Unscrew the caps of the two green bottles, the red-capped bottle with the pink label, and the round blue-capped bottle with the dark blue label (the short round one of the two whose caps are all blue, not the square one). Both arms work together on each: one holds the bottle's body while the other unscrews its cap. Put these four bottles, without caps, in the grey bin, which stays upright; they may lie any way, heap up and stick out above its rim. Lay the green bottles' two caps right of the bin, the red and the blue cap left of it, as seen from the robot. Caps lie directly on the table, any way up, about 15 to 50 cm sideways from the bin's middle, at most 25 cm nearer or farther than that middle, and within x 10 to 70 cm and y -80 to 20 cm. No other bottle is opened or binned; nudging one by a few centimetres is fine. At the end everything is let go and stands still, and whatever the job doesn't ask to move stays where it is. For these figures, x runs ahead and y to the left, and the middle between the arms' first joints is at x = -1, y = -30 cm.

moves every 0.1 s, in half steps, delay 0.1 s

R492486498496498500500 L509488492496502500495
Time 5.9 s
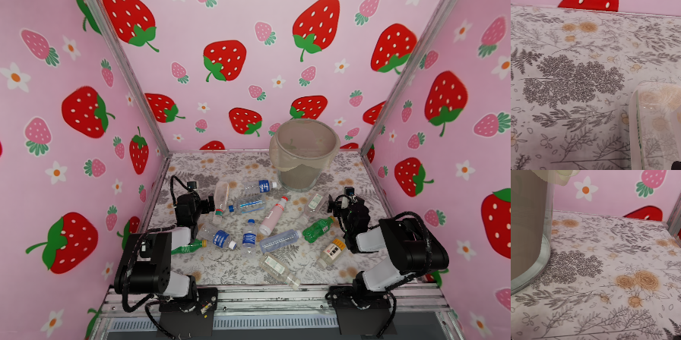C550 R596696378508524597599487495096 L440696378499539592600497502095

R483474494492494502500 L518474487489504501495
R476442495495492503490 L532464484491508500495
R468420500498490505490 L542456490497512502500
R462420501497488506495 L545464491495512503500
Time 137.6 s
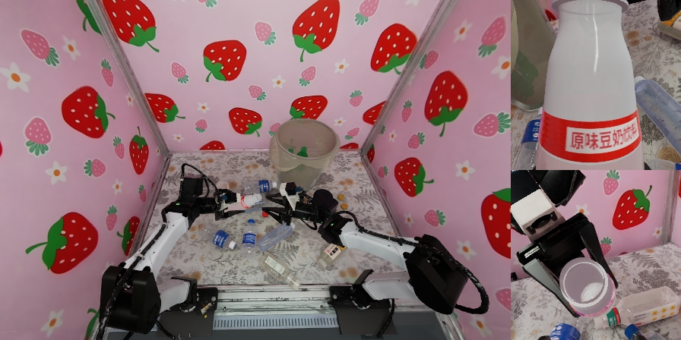C550 R505655344403503526526511596051 L490667348590535526512537408052

R479430503526498517500 L500500500500500500490
R481436504523500517500
R482438505522502515500 L500500500500500500504
R482440508521502516500
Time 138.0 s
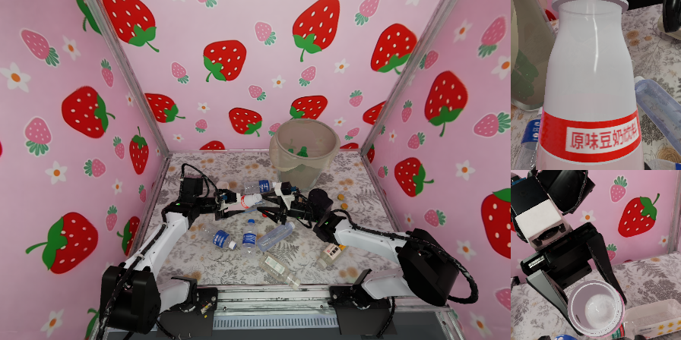C550 R502654344403501524524509597051 L490667348590535526512537408052

R482440508520502514500
R488440507520502514500 L500500500500500500490
R495438503520502514500
R499440503520502514500 L500500500500500500504
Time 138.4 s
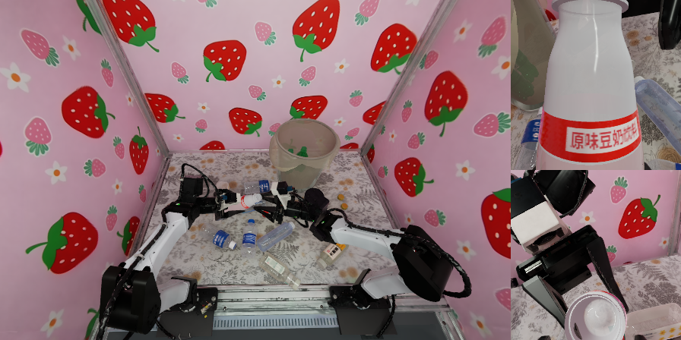C550 R499654345403501524524509597051 L490667348590535526512537408052

R499440503520502514500
R499442503520502514500 L500500500500500500490
R499440503520500514500
R500446500517500513500 L500500500500500500504
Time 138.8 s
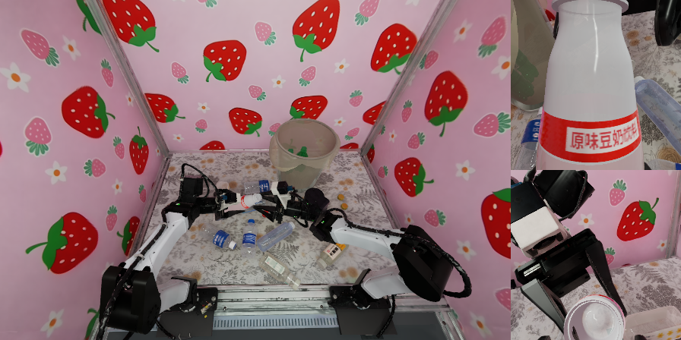C550 R499653345403499525525507597051 L490667348590535526512537408052

R502462499512500509500
R503480498506500506500
R503490498 L500500500500500500490
R502492499
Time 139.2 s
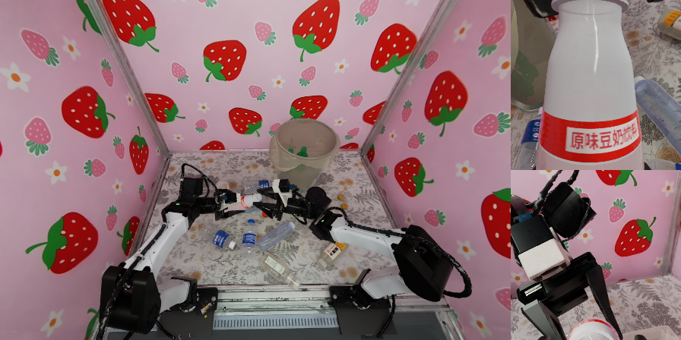C550 R499648346403493525525502597051 L490667348590535526512537408052

R502496499 L500500500500500500504
hold
L500500500500500500490
hold
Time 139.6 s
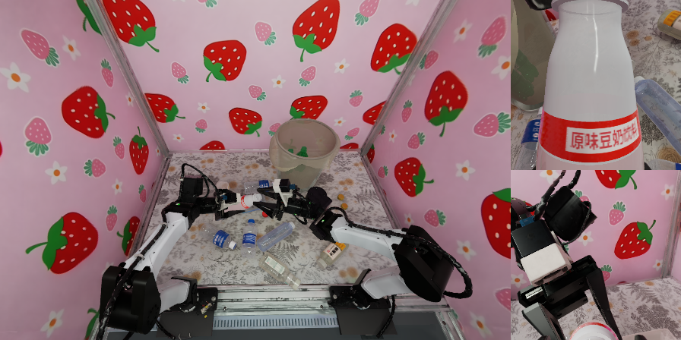C550 R499647345403492525525502597051 L490667348590535526512537408052

L500500500500500500504
hold
hold
R500502500499500498460 L500500500500500500490
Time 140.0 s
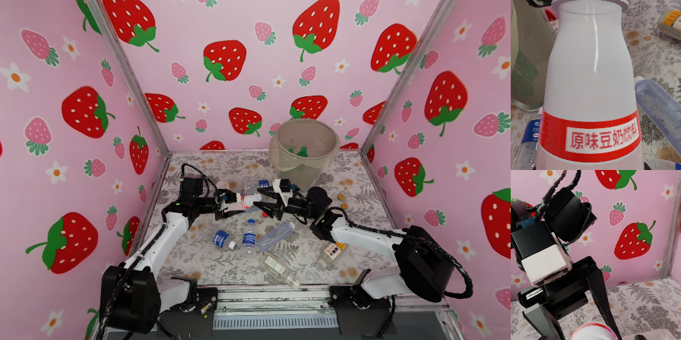C550 R499647345403492525525502597051 L490667348590535526512537408052

R500502500499500498460
R500502500499500498468 L500500500500500500504
R499502498499500498476
R499502498499500498476 L500500500500500500490
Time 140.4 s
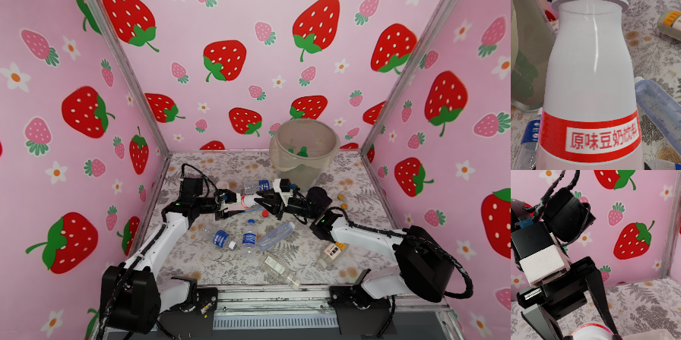C550 R499647346404492525525502597024 L490667348590535526512537408052

R499502498499500498476
L499500503500500500526
L499500503500500500526
L501500502500500500518
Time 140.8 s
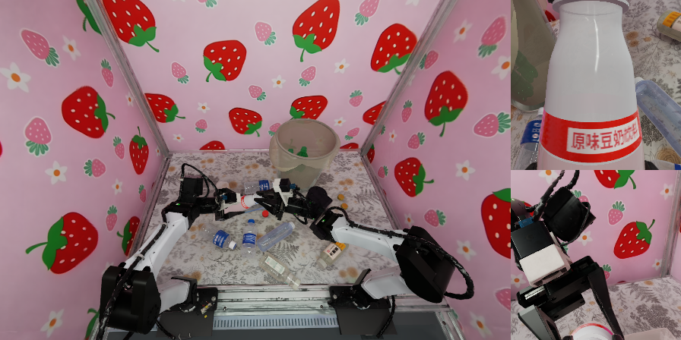C550 R499647345403493525525502597024 L490666348590535526512537408077

L500500500
hold
hold
R521476500501502502490 L483492494499502503500
R540454502501504502490 L465486490
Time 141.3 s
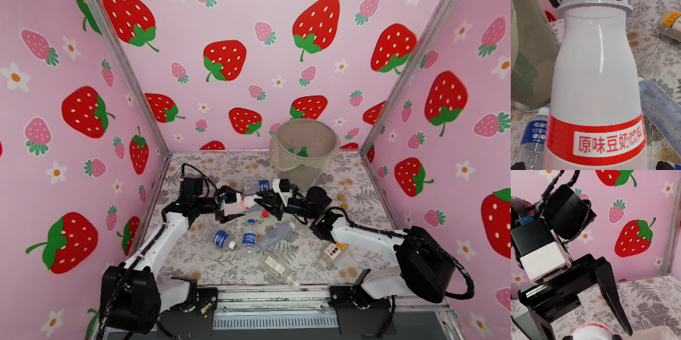C550 R499647345403494525525503597024 L490667348590535526512537408077

R549436521499514503490 L453478485499504503507
R548434544496524500490 L453472478501506502507
R533456550490524499490 L468478472498508501500
R528474562485530497490 L471484468495506498500
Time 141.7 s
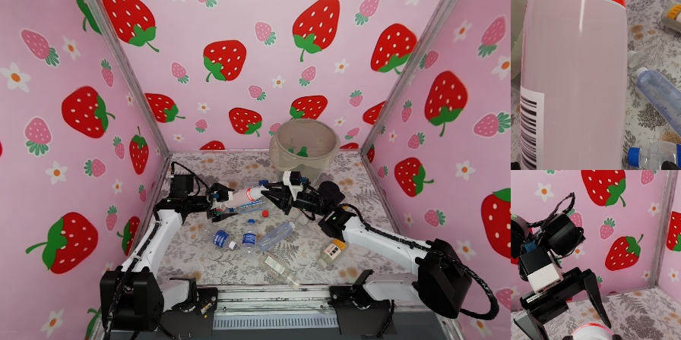C550 R505634346405489529530500596024 L483663349589536528513539409084

R531474579485538497490 L471486466492504498500
R534464584487542498490 L470484467492502498500
R534458584488542500490 L483486470488498502500
R534466584486542499490 L495492471484494504500
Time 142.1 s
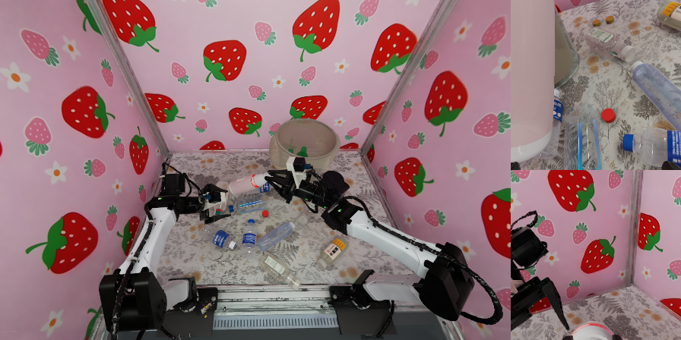C550 R509627355411490544543503590024 L477662346588538528513537408084

R531476583483540498490 L501498474482490508500
R532478590481542499490 L502504478478486510500
R532484592480542497490 L504512482475482512500
R532490590480540497490 L503516485475482512500
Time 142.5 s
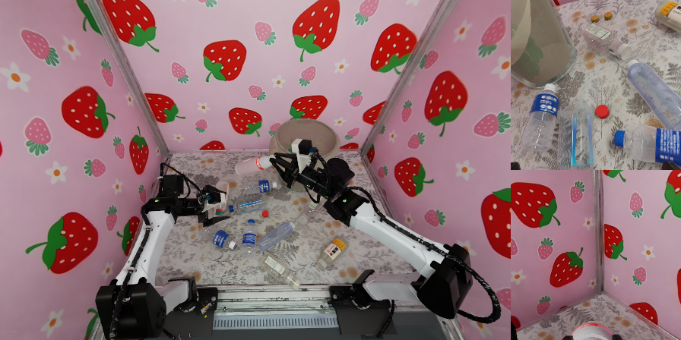C550 R514615367421490561561507579024 L478661343586542530516533407084

R536488588480542497490 L503520485473478513500
R539486588481542499490 L502524487473476513500
R537488582483540498490 L500526488475476512500
R543488584481540499490 L499526489476474514500
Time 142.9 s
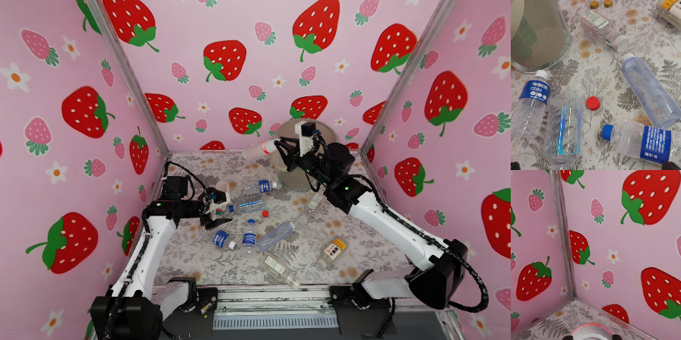C550 R518608376432492573572510568024 L479662341582548532521526406084

R546488585481542499490 L500526491477472513500
R542492578481538499490 L499524494479474512500
R548492576481540499490 L499524494479470512500
R554494575478542498490 L497524495479466512500
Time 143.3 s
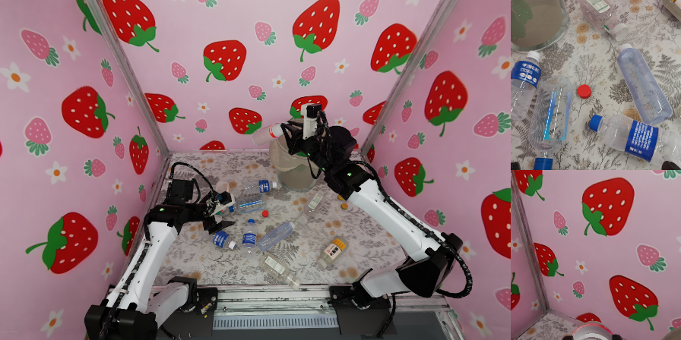C550 R524600386446494584583514554024 L480664339576555534529518406084

R548502565480536497490 L497522495483470510500
R557506560478536498490 L495522496483466510500
R565512558476536498490 L496524498483464510500
R580516549473538497490 L502526495480460509500
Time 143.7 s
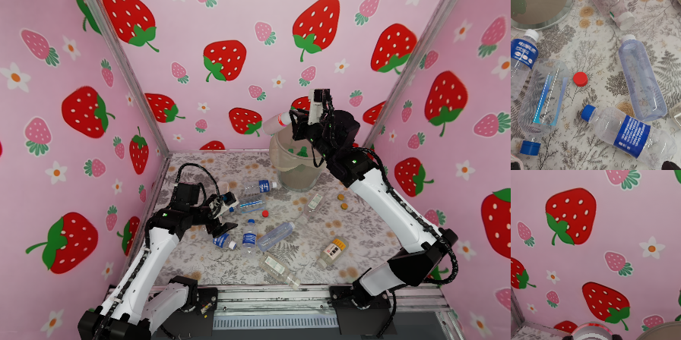C550 R533593394462499593591518537024 L482667336569562538540511409084

R591524536471536498490 L500524496482456508500
R595544522466534496490 L498524497483452510500
R596554519464534497490 L496522498484450509500
R591568522460534498490 L496522498486448508500
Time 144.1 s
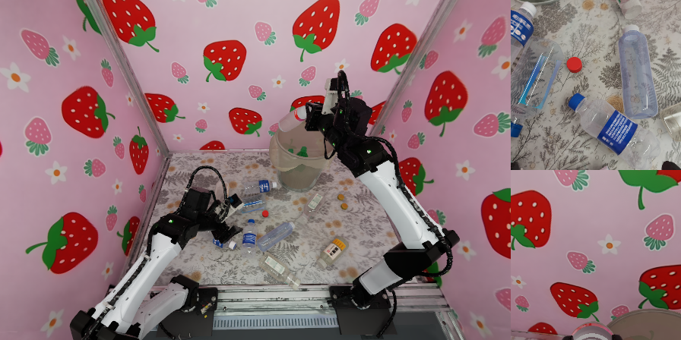C550 R546592396476507597595520522024 L485670333561568541552505414084

R587576529458532499490 L495522498488448507500
R575590540456532500490 L496522500488446507500
R565608550453530499490 L494522501490446506500
R550620557452528497490 L496522500490446506500
